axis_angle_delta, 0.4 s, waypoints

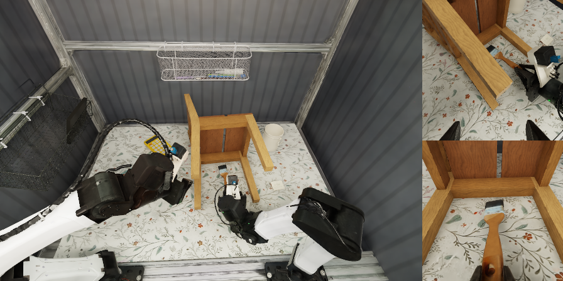R 285 -96 84, 93 8 -37, 8 -100 -1, 18. L 205 69 291, 63 -43 -64, -56 -83 0, 58. Camera -121 -5 805, 68 -3 -73, -2 -100 2

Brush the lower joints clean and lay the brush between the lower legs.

right position: -1.4 -0.3 -4.4; rotation: -0.13 0.95 0.28 5.1; gripper: 1.4
left position: 0.0 0.0 0.0; rotation: 0.91 0.11 0.39 0.1; gripper: 5.8
